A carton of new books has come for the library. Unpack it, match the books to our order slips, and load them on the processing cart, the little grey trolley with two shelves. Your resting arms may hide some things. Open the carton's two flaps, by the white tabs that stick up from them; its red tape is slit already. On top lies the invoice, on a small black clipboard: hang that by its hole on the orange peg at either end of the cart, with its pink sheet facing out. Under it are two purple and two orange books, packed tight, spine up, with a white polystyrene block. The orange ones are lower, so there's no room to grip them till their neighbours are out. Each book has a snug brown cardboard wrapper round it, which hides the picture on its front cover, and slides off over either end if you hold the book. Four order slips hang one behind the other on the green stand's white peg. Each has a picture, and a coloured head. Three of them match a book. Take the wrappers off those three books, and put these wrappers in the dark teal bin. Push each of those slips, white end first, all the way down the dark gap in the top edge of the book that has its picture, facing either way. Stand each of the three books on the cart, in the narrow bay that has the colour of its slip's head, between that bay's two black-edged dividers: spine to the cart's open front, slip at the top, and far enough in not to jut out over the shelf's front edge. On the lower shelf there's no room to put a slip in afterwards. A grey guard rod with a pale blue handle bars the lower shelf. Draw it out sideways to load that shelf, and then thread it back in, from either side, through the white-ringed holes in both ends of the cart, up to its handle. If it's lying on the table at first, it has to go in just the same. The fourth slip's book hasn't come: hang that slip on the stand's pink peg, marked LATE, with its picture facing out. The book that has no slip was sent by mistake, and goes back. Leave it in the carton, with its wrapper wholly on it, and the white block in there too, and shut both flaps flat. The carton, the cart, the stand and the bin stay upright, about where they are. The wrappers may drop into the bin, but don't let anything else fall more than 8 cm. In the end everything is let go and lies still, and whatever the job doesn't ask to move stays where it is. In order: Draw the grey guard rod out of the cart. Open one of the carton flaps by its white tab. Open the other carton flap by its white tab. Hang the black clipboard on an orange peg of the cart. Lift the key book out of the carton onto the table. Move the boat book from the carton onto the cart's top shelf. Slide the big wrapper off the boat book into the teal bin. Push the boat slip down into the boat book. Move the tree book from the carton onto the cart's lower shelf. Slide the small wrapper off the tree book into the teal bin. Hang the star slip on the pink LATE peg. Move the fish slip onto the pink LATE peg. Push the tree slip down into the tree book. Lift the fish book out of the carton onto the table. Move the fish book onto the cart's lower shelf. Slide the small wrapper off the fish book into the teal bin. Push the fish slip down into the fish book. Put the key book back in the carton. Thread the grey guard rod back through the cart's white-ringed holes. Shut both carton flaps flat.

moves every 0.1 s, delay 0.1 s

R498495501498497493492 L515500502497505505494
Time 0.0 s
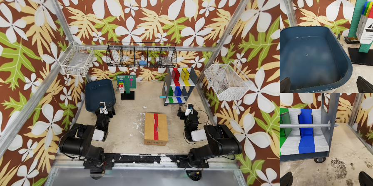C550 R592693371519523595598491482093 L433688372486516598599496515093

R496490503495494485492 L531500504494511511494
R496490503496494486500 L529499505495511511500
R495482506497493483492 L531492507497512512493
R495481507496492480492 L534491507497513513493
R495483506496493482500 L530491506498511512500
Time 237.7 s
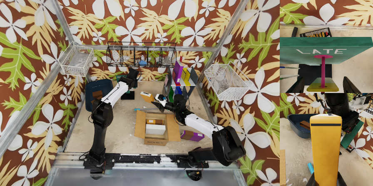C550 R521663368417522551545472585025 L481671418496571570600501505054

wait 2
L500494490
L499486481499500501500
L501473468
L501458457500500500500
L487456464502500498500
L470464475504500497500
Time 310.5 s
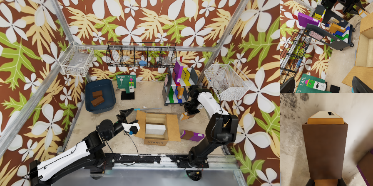C550 R589690356499600499535499406025 L493648331574509567529585456080

R494467487504469505490
R493468486504469505490
R491469488505469505490
R490470488506469505490
R489470489506469505490
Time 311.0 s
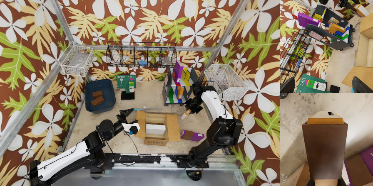C550 R587681354493600501565505424025 L493648331574509567529585456080

R488469489507470505490
R486470490508470505490
R484471489509470505490
R483471489510470505490
R482471490510469505490
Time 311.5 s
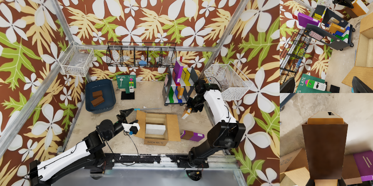C550 R585673353487599504586513450025 L493648331574509567529585456080

R479471491511469505490
R478472492512469505490
R477473492513469505490
R477473492513470505490
R476473493514470505490
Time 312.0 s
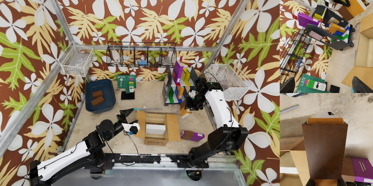C550 R579666351481598508597520483025 L493648331574509567529585456080

R476474493514470505490
R475475493515470505490
R475475493516470505490
R474475494517471505490
R473474495518471506490
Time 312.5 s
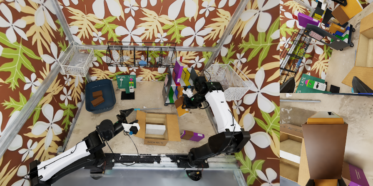C550 R573660350475596513596523518025 L493648331574509567529585456080

R472475496518471506490
R472475497519471506490
R471476498520471506490
R471475499521472506490
R470476500522472506490
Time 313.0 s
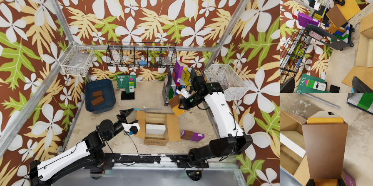C550 R566657349469594515586521547025 L493648331574509567529585456080

R470477500522472507490
R470478500523472507490
R469480500523473507490
R469482499523473506490
R468483499523473506490
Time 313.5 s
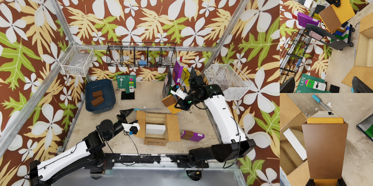C550 R557652349459588523564510576025 L493648331574509567529585456080

R468483500523473506490
R468483500524474507490
R468483501524474507490
R468482500525474507490
R468481501526474507490
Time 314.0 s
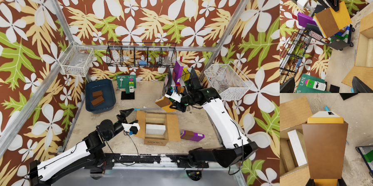C550 R548651348451583527540494591025 L493648331574509567529585456080

R467482500527474507490
R468482500527475507490
R467482500528475508490
R467481501528476508490
R467481501529476508490
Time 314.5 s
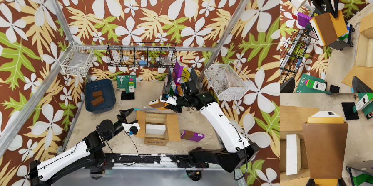C550 R539651348442576530514473595025 L493648331574509567529585456080

R467480500529476508490
R467480500530476508490
R467480500531477509490
R468480499531477509490
R468480499531478509490
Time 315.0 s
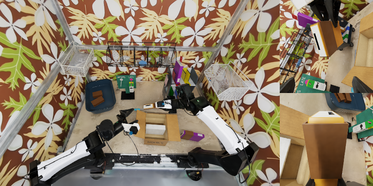C550 R530653349434568532491450586025 L493648331574509567529585456080

R468478499532478509490
R469479498531479509490
R472479498529481509490
R476478497526483510490
R482475497521487509490
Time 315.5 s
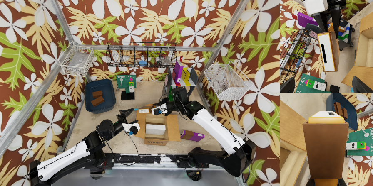C550 R522655349427560532476433570025 L493648331574509567529585456080

R484476496518489509490
R484477495516490509490
R484482493516489508490
R484484493515489507490
R485483493516489507490
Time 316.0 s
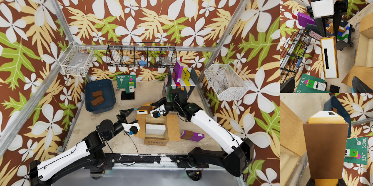C550 R518655350422553533471423557025 L493648331574509567529585456080

R487481494513491508490
R489482494511493508490
R491481495509494507490
R491481494508494507490
R492481494507495507490
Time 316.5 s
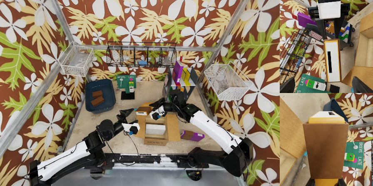C550 R516656350420551533469419551025 L493648331574509567529585456080

R492481494507495507490
R494483495506496506490
R496485496505497505490
R498490499504498503490
R499496500
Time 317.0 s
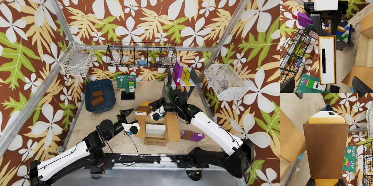C550 R514652348417546532471416545025 L493648331574509567529585456080

hold
R501503501
R501503501
R501502501
R501502501
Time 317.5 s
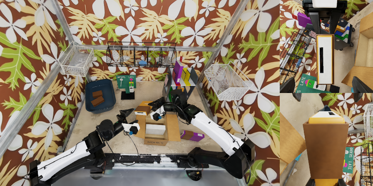C550 R514651348416543531472414543025 L493648331574509567529585456080

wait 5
L503499503
L507497506501499499500
L509495508
L511496510502499498500
L511494510503499498500
L510491510504499497500
L510490511504499496500
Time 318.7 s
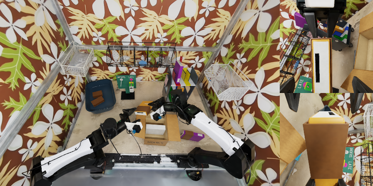C550 R514651348416543531472414543025 L497649333574511567528585455080

L510491511504499496500
L510493512503499497500
L509492510503499497500
L507492509503499497500
L506493508503499497500
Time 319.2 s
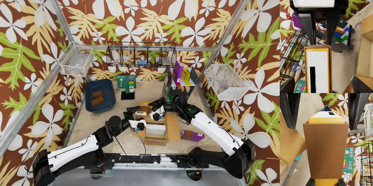C550 R514651348416544531472414543025 L502650337574511567528585456080

L505495508502499498500
L505496509
L505496508
L502496507
L500495506502499498500
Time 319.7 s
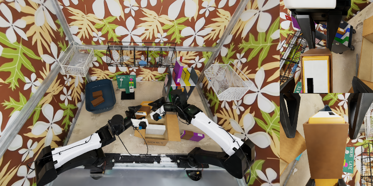C550 R514651348416544532472414543025 L504651338574511567528585456080

L499494505502499498500
L499495504
L499496504
L499497504
L499497503
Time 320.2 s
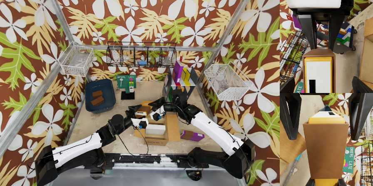C550 R514651348416544532472414543025 L504650339573509567529585457080

L500498501
hold
hold
hold
hold
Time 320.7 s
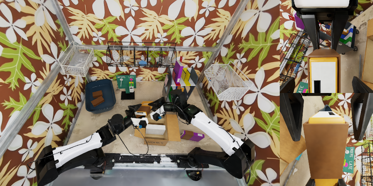C550 R514651348416544531472414543025 L504649340573508568530585458080

hold
L500501500500500500495
L500501500500500500495
L500501500500500500492
L500501500500500501492
L500501500500500501492
L500501500500500500492
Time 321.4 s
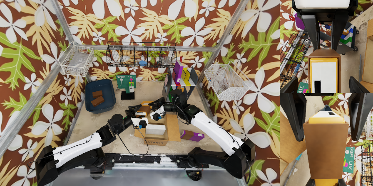C550 R514651348416544531472414543025 L504649340573508568530585458071

L500501500500500500492
L500501500500500500492
L500501500500500500492
L500501500500500500492
L500501500500500500492
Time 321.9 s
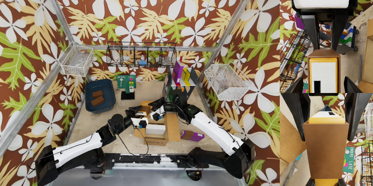C550 R514651348416544531472414543025 L504649340573508568530586458056

L500501500500500500492
L500501500500500500492
L500501500500500500492
L500502500499500500492
L500502500499500501492
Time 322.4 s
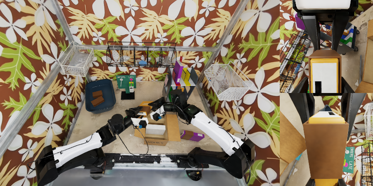C550 R514651348416544531472414543025 L504649340573507568530586458041

L499502500499500501492
L499502500499500501492
L499502500499500501492
L499501500500499500492
L499500501500499500492
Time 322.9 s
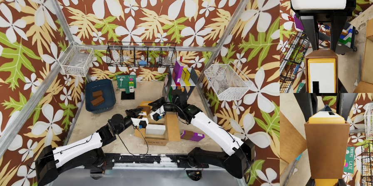C550 R514651348416544531472414543025 L504649340574508567529586457030

L499500501500499500495
L499500500500499500495
L497500496500499500506
L494500492
L492499489
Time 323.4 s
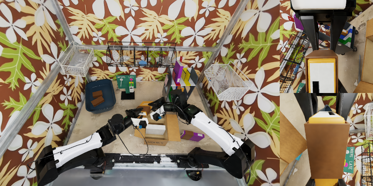C550 R514651348416544531472414543025 L504649339574508567529586457029

L490498487
L490499487499498501500
L490499488
L491499488
L491500489
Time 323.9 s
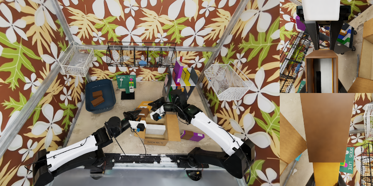C550 R514651348416544531472414543025 L502648335574508567529586457029

L491500489
L491501489
L490502489499497501500
L488502488499496502500
L486501479499498502500
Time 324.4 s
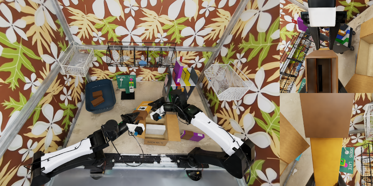C550 R514651348416544531472414543025 L499646330574508567529586457029

L484500471499499503500
L473500484499499504500
L463501501499496505500
R499498500 L462501513499495506500
R499498500 L467501513499498506500
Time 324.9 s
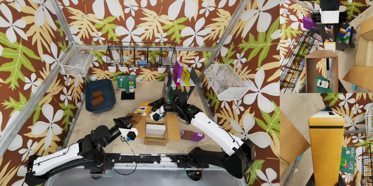C550 R514651348416544531471415544025 L488643324571507570531586460029

R499498500 L472503511499502506500
R500498501 L473503510500503505500
R500498501 L476503509501504505500
R500498501 L480502509501505505500
R499498500 L481501511501505505500
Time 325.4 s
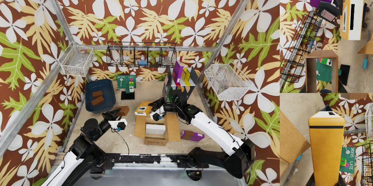C550 R514651348416545531471415544025 L471643335559510580532588465029

R499498500 L491500506501507503500
R499498500 L492503508501507503500
L490504512501505503500
R500498501 L481504520502501504500
R500498501 L486504517502501504500
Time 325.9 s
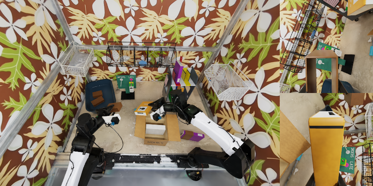C550 R514651348416545531471415544025 L460645343553514583531589466029

L487506518502501504500
L484506520502500504500
L478510525501498504500
L481510522501499504500
L483509521501499504500
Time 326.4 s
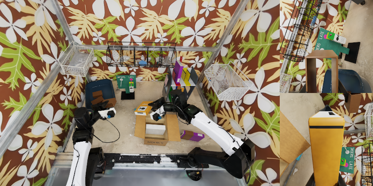C550 R514651348416544531471415543025 L449649353546518587530589466029

L482509522501499504500
L478511526501497504500
L484508521501499503500
L484505521502499503500
L483503522502498504500
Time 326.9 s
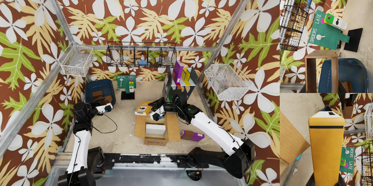C550 R514651348416544531471415543025 L440657363539524589530588463029

L478506528501497504500
L484502522501498503500
L481502523502497503500
L479502525501496503500
L473507531500495503500
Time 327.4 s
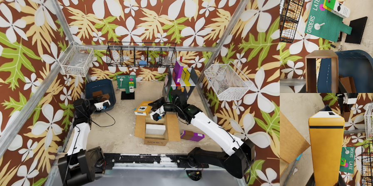C550 R514651348416544531471415543025 L432662372535528589530587461029

L480505524500496503500
L480506523500496503500
L479506526500495502500
L473510532499494501500
L479508524499495501500
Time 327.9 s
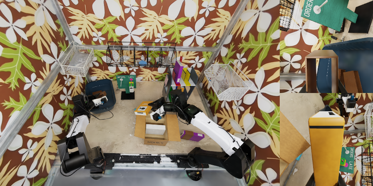C550 R514651348416544531471415543025 L424667382529532590531586460029

L479508523499495501500
L477507525499495500500
L472512532497494500500
L479511523498496499500
L479511522497496499500
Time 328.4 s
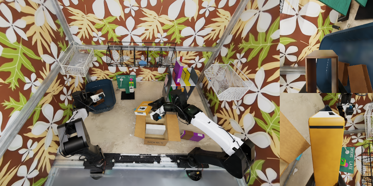C550 R514651348416544531471415543025 L414673392523536590534584458029

L478511524498495498500
L474513529497494497500
L479513522497495497500
L482512518497496497500
L485508516498497497500
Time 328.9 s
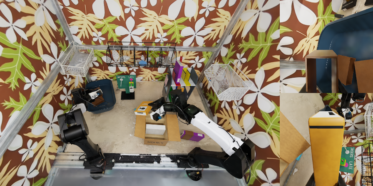C550 R514651348416544531471415543025 L407678401518539590538582457029

L486508516498497497500
L488510513497497497500
L490510510497497497500
L491510508497498497500
L492510507497498497500
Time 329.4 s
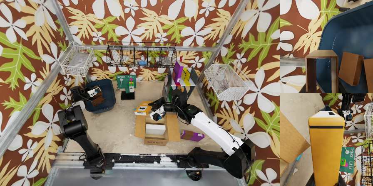C550 R514651348416544531471415543025 L401680407515540591540581458029

L493511507497498497500
L494511507497498496500
L494511506496498496500
L496510504497499497500
L497508502497499497500
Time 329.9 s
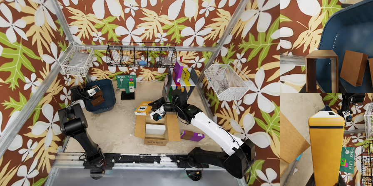C550 R514651348416544531471415543025 L399681409514540591542581458029

L499509501497499497500
L499508501497500497500
L499508501497500498500
L500508501497500498500
L501508500498500498500
L501506500
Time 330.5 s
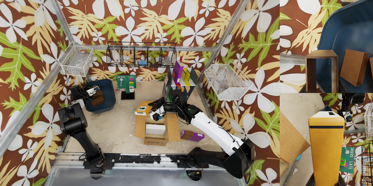C550 R514651348416544531471415543025 L398682410514541590543580457029

L501503500
hold
hold
hold
R501501506494505504490 L501500500500500500534
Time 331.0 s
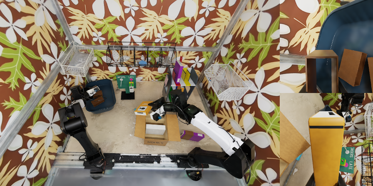C550 R514651348416544531471415543025 L398683410514542590544579456029

R502502511489510509490 L501500500500500500534
R503506516485513512490 L501500500500500500520
R505512518482514512490
R505516517480514512490
R504516517480514513490
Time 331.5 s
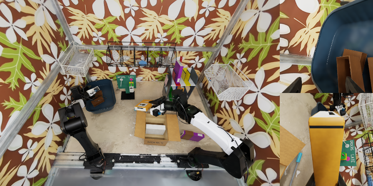C550 R515650352415539536485418554025 L398683410514542590544579456061

R504516515481513513490 L514496495496498495500
R504515514483512512490 L528492490492495491500
R503512512486510510490 L532489487490493489500
R503511512487509510490 L540479484490492489500
R504511512488509509490 L538477483490491488500
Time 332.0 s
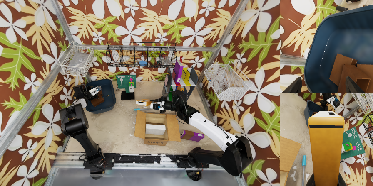C550 R516654357416535541506430572025 L403683409515547587550573453061

R505513512487509509490 L537481481489489487500
R503513508490507507490 L526489484490491490500
R503513509490507507490 L526489485490490489500
R504513510489507508490 L528485485489489489500
R505514512488508509490 L532477486490488488500
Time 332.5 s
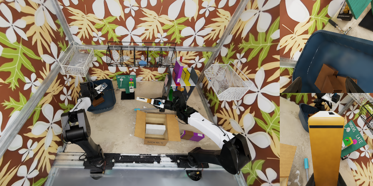C550 R517655361416532545521442579025 L419677404515556582564557449061

R506515512487509510490 L537468489492487488495
R505515511487509510490 L537466490493486488495
R504514511488508510490 L530471490492486489500
R505515513487509510490 L530475489491483488500
R507517514486510511490 L531477489491481487500
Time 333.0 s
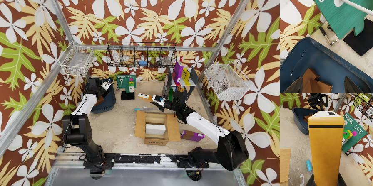C550 R519659365417529548535458584025 L435669402515563576578541452058

R506515511488508509490 L525480490493483490500
R505512507492506506490 L526482492493481490500
R503507503497504503490 L527483494492478489500
R503506501499503501490 L519487496494481492500
R503508501 L524494499494481491500
